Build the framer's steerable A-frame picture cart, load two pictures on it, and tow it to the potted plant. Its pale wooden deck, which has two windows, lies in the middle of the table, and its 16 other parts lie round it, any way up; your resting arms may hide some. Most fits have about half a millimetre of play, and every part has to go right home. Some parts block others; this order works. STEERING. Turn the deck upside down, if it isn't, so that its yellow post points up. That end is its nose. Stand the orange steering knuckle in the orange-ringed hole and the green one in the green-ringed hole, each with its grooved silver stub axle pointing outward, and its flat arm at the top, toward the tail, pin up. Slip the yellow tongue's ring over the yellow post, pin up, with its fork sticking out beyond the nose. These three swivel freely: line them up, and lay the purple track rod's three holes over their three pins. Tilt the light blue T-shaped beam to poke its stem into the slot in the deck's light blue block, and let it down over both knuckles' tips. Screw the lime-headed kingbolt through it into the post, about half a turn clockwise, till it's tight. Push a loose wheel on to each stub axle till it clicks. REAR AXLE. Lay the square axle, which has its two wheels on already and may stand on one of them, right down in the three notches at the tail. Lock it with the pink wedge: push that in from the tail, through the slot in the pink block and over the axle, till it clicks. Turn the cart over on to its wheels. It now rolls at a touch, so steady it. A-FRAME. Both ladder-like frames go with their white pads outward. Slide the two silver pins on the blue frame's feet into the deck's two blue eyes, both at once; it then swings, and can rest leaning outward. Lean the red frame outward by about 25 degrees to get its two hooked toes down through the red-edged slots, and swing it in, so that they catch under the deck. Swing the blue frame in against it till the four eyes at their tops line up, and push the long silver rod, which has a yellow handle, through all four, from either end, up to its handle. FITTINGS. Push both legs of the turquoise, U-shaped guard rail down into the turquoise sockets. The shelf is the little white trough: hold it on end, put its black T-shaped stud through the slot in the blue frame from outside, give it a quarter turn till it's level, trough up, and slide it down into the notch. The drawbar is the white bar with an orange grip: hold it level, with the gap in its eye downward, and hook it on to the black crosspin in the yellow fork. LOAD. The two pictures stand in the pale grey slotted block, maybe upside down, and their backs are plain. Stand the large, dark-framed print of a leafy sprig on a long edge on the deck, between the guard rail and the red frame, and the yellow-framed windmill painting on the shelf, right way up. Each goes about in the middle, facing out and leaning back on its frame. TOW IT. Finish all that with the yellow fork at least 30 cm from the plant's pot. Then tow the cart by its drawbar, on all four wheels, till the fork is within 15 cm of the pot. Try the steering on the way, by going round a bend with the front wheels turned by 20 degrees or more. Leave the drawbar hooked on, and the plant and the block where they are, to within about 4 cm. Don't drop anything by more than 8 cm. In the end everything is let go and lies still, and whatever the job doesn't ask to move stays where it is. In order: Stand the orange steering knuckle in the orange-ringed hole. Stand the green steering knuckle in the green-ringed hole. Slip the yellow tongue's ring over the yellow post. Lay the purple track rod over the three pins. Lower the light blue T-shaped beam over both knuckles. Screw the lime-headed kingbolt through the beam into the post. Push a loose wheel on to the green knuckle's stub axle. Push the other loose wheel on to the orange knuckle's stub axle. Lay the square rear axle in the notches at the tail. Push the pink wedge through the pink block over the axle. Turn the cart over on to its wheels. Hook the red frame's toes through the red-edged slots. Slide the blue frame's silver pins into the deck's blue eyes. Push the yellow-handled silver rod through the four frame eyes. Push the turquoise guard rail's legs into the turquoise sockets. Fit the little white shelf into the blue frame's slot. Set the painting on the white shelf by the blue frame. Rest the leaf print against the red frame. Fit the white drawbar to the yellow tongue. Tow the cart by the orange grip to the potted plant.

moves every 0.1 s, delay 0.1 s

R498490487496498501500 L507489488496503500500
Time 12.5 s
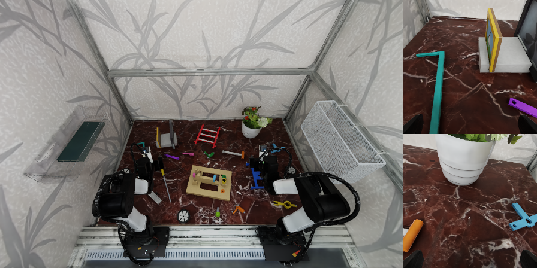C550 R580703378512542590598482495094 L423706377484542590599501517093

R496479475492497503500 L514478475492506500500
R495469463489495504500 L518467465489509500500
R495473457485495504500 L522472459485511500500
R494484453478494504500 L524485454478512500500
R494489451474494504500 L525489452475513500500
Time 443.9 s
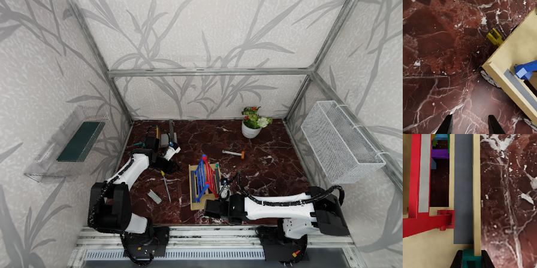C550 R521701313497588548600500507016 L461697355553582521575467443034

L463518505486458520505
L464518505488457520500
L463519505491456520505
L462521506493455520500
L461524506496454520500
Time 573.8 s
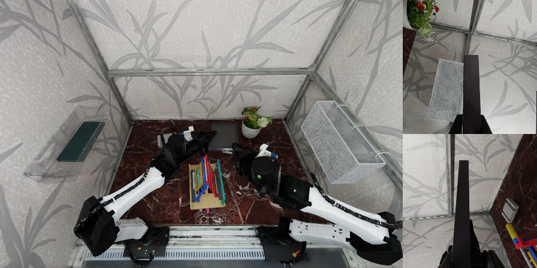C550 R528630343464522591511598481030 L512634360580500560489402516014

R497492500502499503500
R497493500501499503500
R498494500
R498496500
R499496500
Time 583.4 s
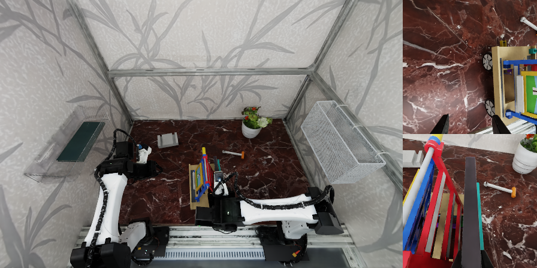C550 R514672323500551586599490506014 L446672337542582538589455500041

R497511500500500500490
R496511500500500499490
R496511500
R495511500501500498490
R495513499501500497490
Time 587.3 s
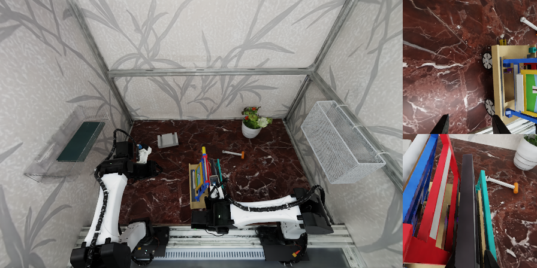C550 R512680323503551586599485505023 L446672337542582538589455500041

R504497502502500497500
R504497502502500497500
R504497502502500497500
R503497502502500498500
R502493494
R501489486
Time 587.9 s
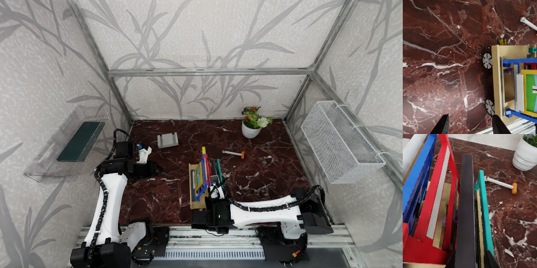C550 R513680323504551586599484505023 L446672337542582538589455500041

R500485478
R502484476
R506480483
R508476489501503498500
R525466498500503503500
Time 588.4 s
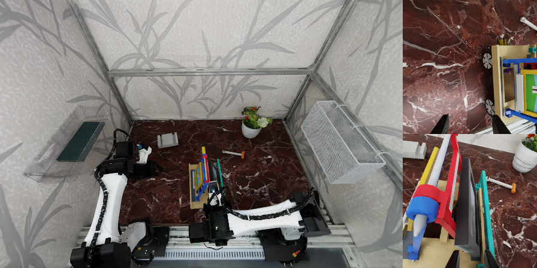C550 R511674315502550586599484507023 L446672337542582538589455500041

R542459503500502506500
R557463521500501503500
R564468536501501498500
R550490549500498492500
R530507553499494490500
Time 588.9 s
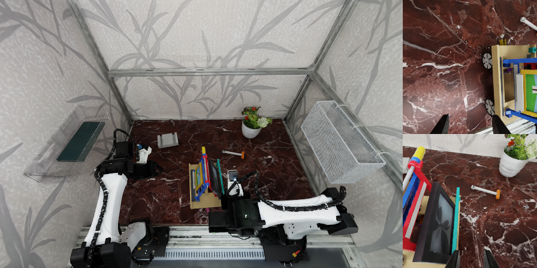C550 R531660324504551586599489502023 L446672337542582538589455500041

R508520552495485490504
R494525551490477492500
R484527550485467493506
R476528550483460494500
R470530550481453495505
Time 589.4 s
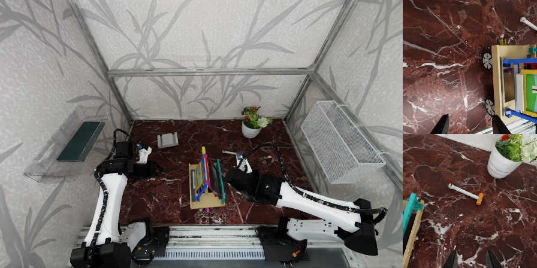C550 R542670343506561579596474513028 L446672337542582538589455500041

R468534550480449495500
R468539551479447495505
R468535552480447497500
R470528553482448500506
R475528551483450501500
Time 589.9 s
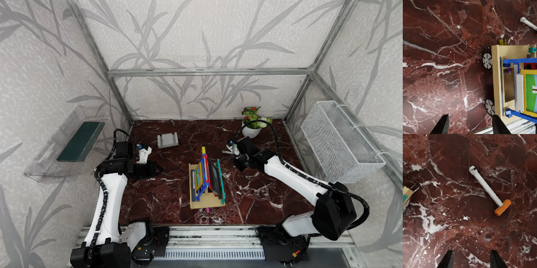C550 R542689365488586549576476560035 L446672337542582538589455500041

R482531546482452500500
R489534541481454499500
R496537540483461499500
R503538539484467500500
R502525519489477502500
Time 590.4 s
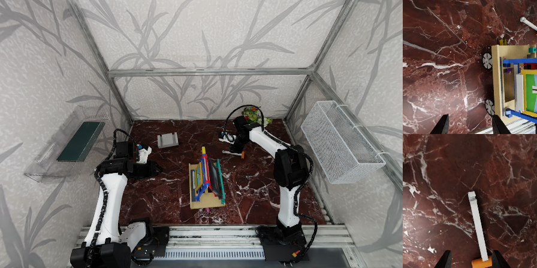C550 R541705390479596519539491592038 L446672337542582538589455500041

R498512500492484504500
R494499486495490505500
R490493491498493507500
R489492496499495507500
R489492497500496508500
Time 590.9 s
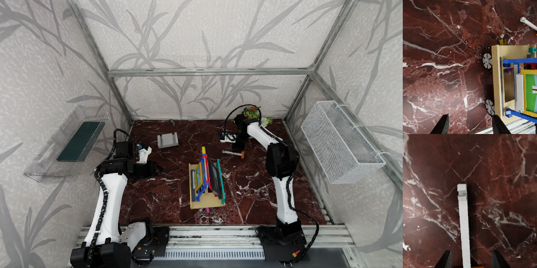C550 R545711393480598507526498596038 L446672337542582538589455500041

R490493499500497507500
R492493500501499505500
R495494501501500503500
R497495502
R499495502
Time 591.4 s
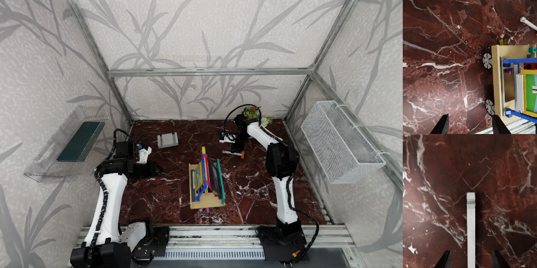C550 R542711392475597505523501597038 L446672337542582538589455500041

R499496502
R500496502
R500496502
R500497502
hold
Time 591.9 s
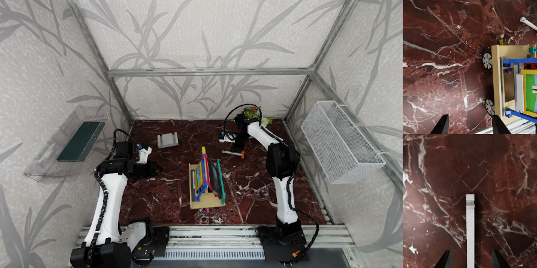C550 R542709392474596507523500597038 L446672337542582538589455500041

hold
hold
R497510501
R494518501
R494520500
R495526498
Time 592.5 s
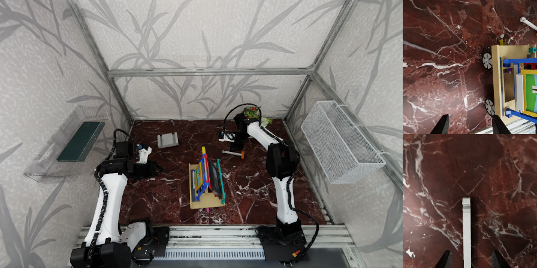C550 R540710394473596509523497597038 L446672337542582538589455500041

R497529497498500498500
R498531497497500497500
R500532496497501497500
R501530496496501497500
R502533495495501497500
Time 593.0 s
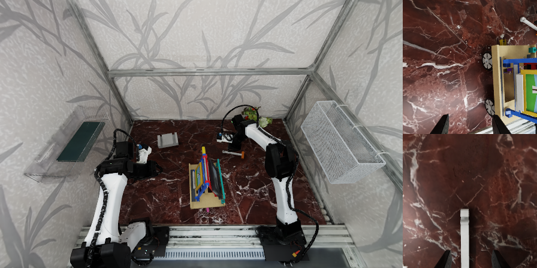C550 R538712395472595512523495597038 L446672337542582538589455500041

R502533495495501497500
R502535494494501496500
R503536492494500496491
R503535492494500496491
R504532492494500496490
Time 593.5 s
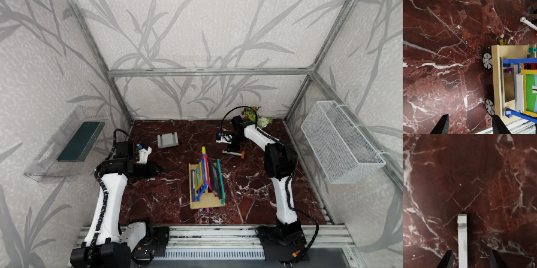C550 R537714395472595513523494597030 L446672337542582538589455500041

R504530493494500497495
R504529492494500497500
R505528492494501497500
R505528492494500496500
R505528491494500496500
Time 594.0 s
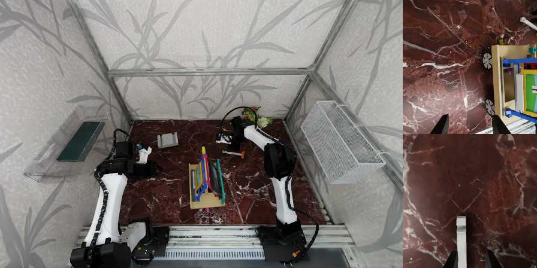C550 R537715396472595513523494597026 L446672337542582538589455500041

R504524492494500497500
R503516494496500498500
R501505498
hold
hold
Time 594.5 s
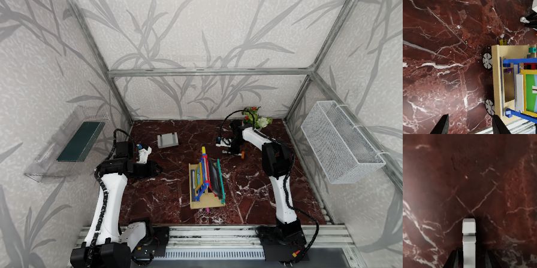C550 R538722394475596508523498597026 L446672337542582538589455500041

R501500499500500499492
R501500499500500499492
R501500501500500499486
R501500502501501499488
R502499504502501499490
R502499504502501500493
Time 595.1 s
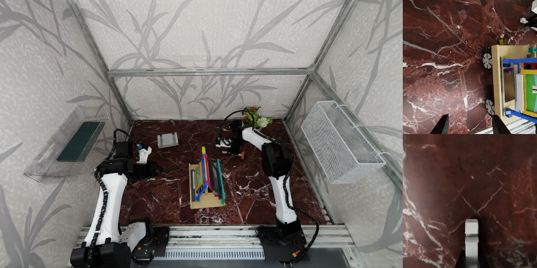C550 R538722392475597506523500597009 L446672337542582538589455500041

R502500503501500500495
R502500502501500500495
R502500502
R502500501
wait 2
R500484499
R499467498502499501492
R494443488510494504492
R490418478519488508492
R484397467528482514492
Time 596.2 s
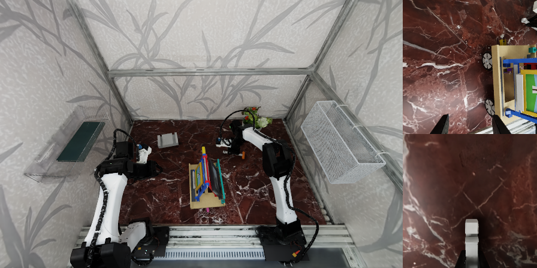C550 R539716389475596509521497598009 L446672337542582538589455500041

R476389467535478518492
R469396466538475520492
R467407463537473520492
R464415460538471520492 L522486501498506489500
R463416458539470521492 L545471501496512478500
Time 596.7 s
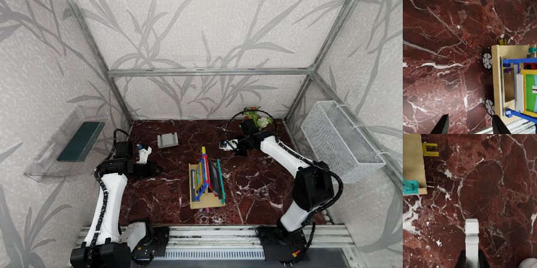C550 R533682372453580537500458591009 L446672337543582537588453500041

R463417456541469521492 L561457502495516469500
R462417454542469522492 L568449501496518465500
R461423452542469522492 L569447498495517463492
R461428450542469522492 L568447497493517463492
R461434449543469522492 L568444499493517462492
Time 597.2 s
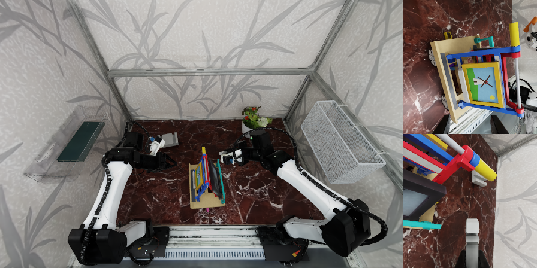C550 R523663356427551546487424564009 L467660339574564521567427487036

R462436448544470522492 L567441501494517462500
R463439447545470523492 L560444502496516465500
R465441445546471523492 L552447503497514468500
R469443443547471524492 L544453503497513471500
R473445441547471525492 L541459503496512474500
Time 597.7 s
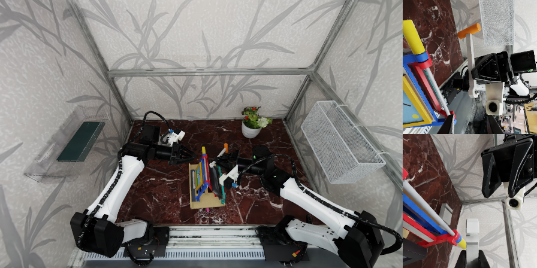C550 R507651336405513528491402517009 L492643339596526500526405484031

R484450456537479521492 L528468503498509482500
R493459472526487515492 L516474503501506488500
R500468485516493510492 L506481502502503493500
R501476489511496507492 L503489501501502496500
R501482490508496505492 L502495500
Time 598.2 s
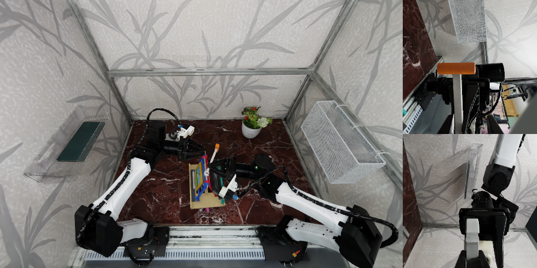C550 R502643328401494514505401490009 L499636340599512493510402485031

R501484492506497504492 L502498500
R501487493505497503492
R501490494503498502492
R501491496
R501492498
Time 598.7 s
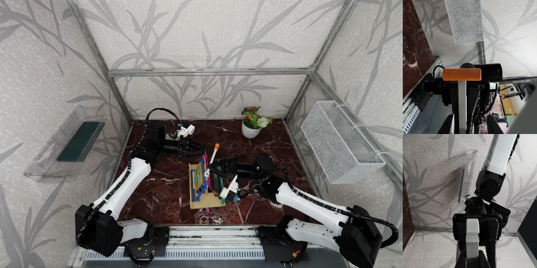C550 R502640325401491510508401485009 L499635340599510492509402485031

R500494500
R500496501
R500498501
hold
hold
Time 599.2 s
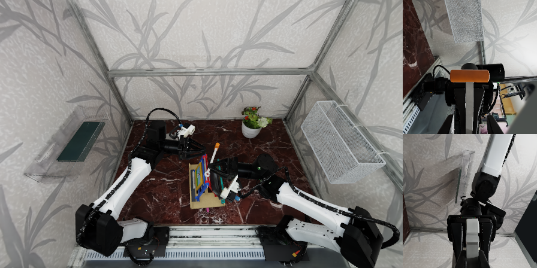C550 R503639325401489509509402484009 L499636340599510492509402485031

hold
L509502499
L517503498501499500500
L516503499
L515500504502496500500
L513498507502495500500
L514498507502496500500
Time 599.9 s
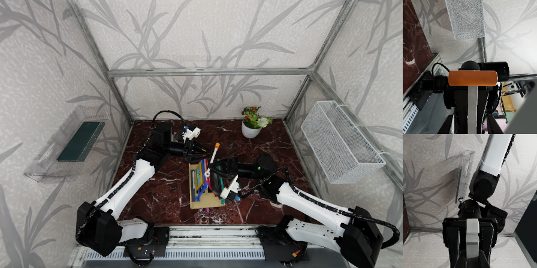C550 R503639325401490509509402484009 L505637337599510489509402485031

L512498507501496500500
L508498507501496499500
L507496507501496499500
L508496506502496499500
L509497506501496500500
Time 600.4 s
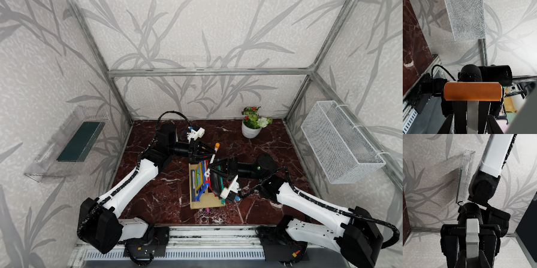C550 R502639325401490509509402484009 L509638337599510489509402484031

L508497506501496500494
L506497506501496499494
L503495506502496499500
L502495506502496499500
L501496506501497499500
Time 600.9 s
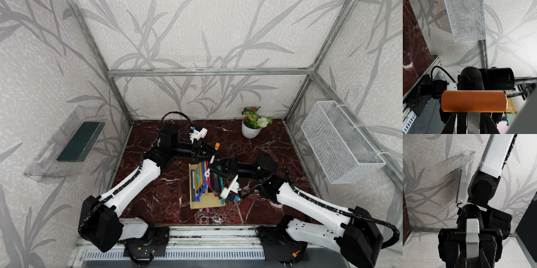C550 R503639325401490509509402484009 L511638337599511490509402484025

L500496505501497499500
L500497505501497500500
L500497505
L500497504
L500497503
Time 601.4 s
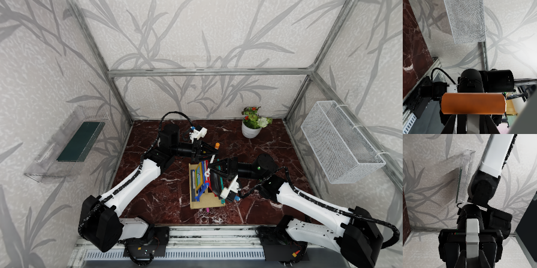C550 R503639325401490509509402484009 L512638338599511492509402484025

L500497502
L500497501
L500497500
L500497500
L500497500
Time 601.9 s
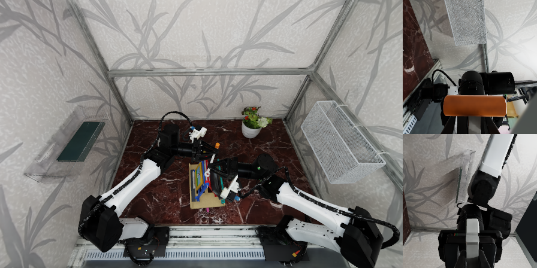C550 R503639325401490509509402484009 L512638339599511493510402484025

L500497499
L500498499
hold
hold
L500499499500500500492
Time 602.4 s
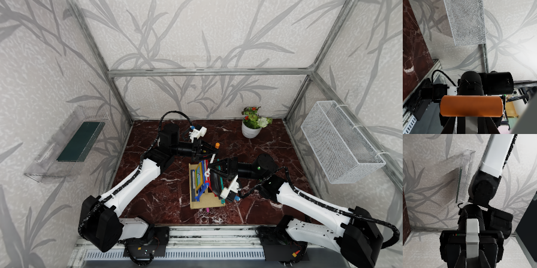C550 R503639325401490509509402484009 L512638339599511493510402484025

L500499500501500499492
L500499500501500499486
L500499500501500499488
L500499500501500499491
L500500500500500500492
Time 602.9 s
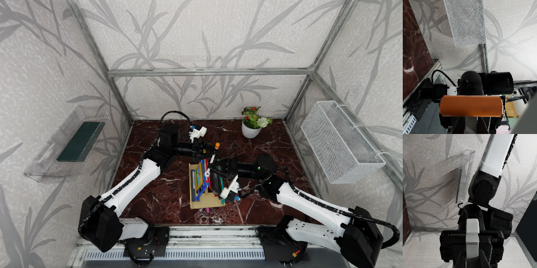C550 R503639325401490510509402485009 L512637339599511493509402484009

L500500499500500500495
L500500500500500500495
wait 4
R500500501
R500501502
R500501502500501500527
R500501502500501500527
R500501502500501500520
hold
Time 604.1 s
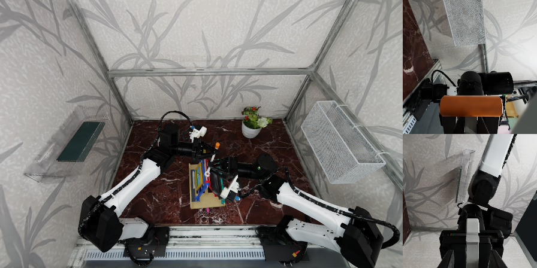C550 R503639325401490510509402485034 L512637339599511493509402484009

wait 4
R509502500
R519503499
R528505497
R532509495498498499500
R538520508488498496500
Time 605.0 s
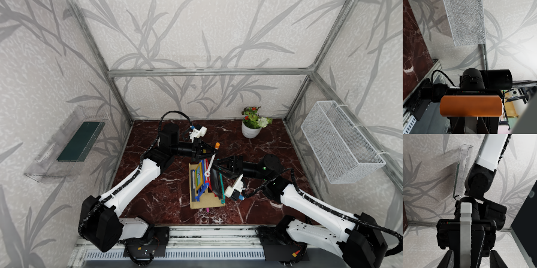C550 R510637327402487513510402481034 L512637339599511493509402484009

R544530521479498494500
R540543540470499492500 L489503514500499505491
R530553547464497492500 L478506529501497510491
R515558555459497492500 L469512542500495516491
R506556561457498493500 L465523544498495520491
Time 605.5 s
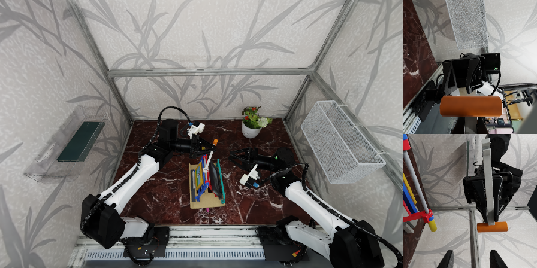C550 R526651346403500523503401511034 L507635348599517499516403480009

R503552559457501494500 L466537541495496524491
R504551556457503494500 L466546540493495528491
R506561550453505493500 L465554542493493532491
R506567544450505493500 L464558543494492535491
R503572530448506492500 L467563542494491537491
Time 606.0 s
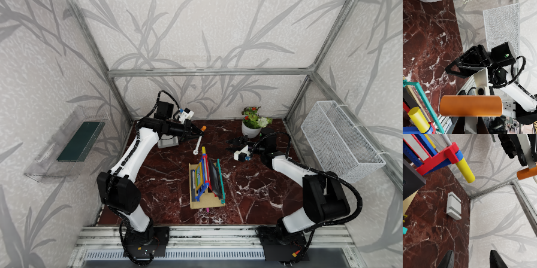C550 R527670372405520525498418557034 L496645370588546509547413484009

R500573519447508492500 L469566541494490538491
R498574511446509491500 L473571539494488540491
R497573509445509491500 L476573539495487541491
R493572507445509491500 L483576536495486541491
R488572502444509491500 L489578533496486541491
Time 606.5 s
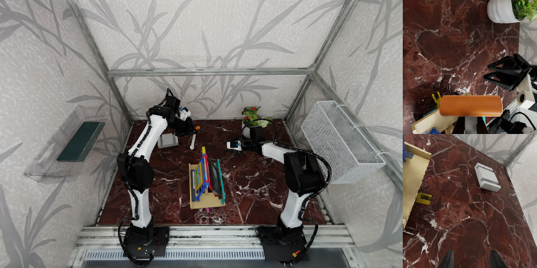C550 R526695385411542518501463593034 L489668389557580519582443494010

R490552493458506494500 L494579527496485540491
R495531487471504497500 L496579524496484539491
R499513484482502499500 L500576516497484536491
R499505488488501500500 L503572510498484534491
R499504490491500501500 L499557496498487526491
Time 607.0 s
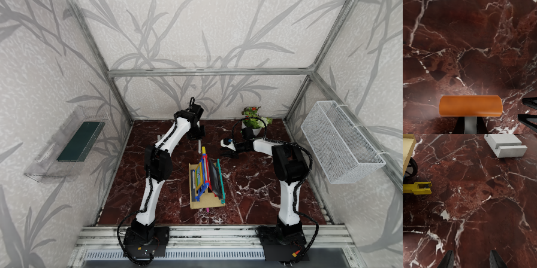C550 R524707385415552509506491599034 L494694398519596522598479504010

R499503490493500501500 L495542487498490519491
R498502492494499501500 L488527481498492512491
R498501493496499502500 L486518482500493507491
R498501494497499502500 L488502490502494504491
R498500496 L493488498504496501491
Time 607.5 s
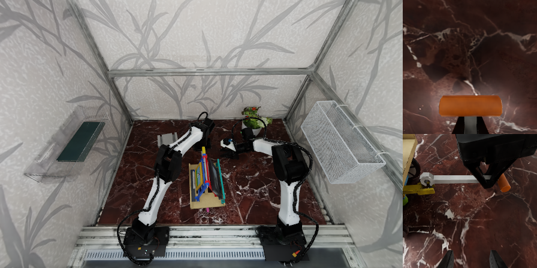C550 R524708384415552507507497600034 L495713391498598518599500511010

R499500497 L496483504505497500491
R499501497 L494487500502497501491
R500502498 L493491497501497502491
R500502498 L492492496500497503491
R500502499 L492493496500498502491
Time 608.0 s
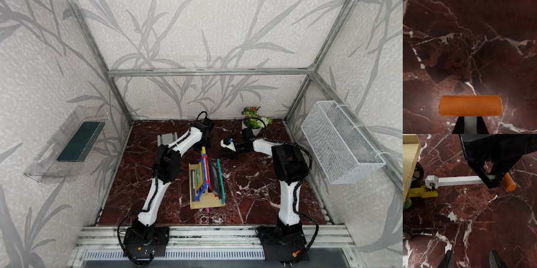C550 R524707383414551506506498600034 L495710393499597522599498513010

L494495495
L495499495
L497503496
L498505497
L499504499
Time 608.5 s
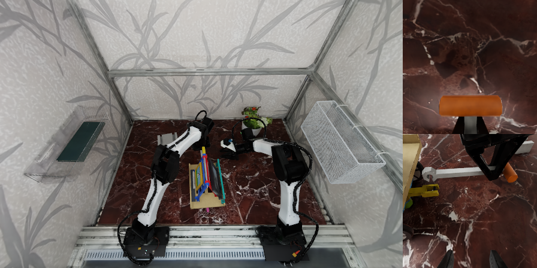C550 R524708382414551506506499600034 L494708392498597522599499514010

L500502500
L501502500
L501502500
L501502500
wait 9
L500503500
L501504500499501501491
L501505500
L502506500499502501491
L503507501
L503508501500503501491
L504509501500503501491
L504511500499503501491
L504512500499503501491
